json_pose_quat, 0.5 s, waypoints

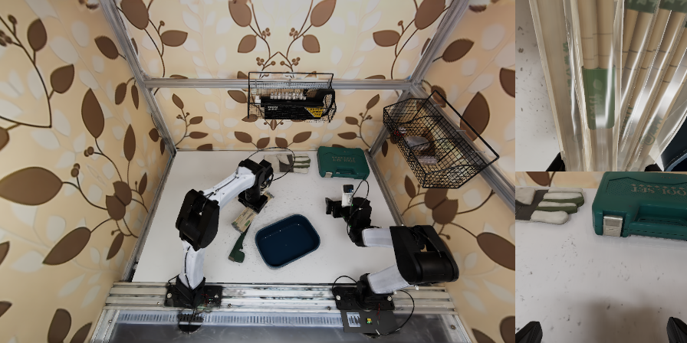R 373 -280 72, 90 8 -43, 9 -100 0, 90. L 308 97 102, -2 2 -100, -57 -83 -1, 49. Camera -135 67 883, 64 1 -77, 1 -100 -1
{"right": {"position": [0.373, -0.280, 0.072], "rotation": [0.022, -0.845, -0.037, -0.533], "gripper": 0.090}, "left": {"position": [0.308, 0.097, 0.102], "rotation": [0.007, -0.955, 0.296, 0.014], "gripper": 0.049}}

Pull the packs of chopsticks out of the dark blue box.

{"right": {"position": [0.374, -0.280, 0.072]}, "left": {"position": [0.349, 0.158, 0.099], "rotation": [0.004, -0.979, 0.205, 0.006], "gripper": 0.043}}
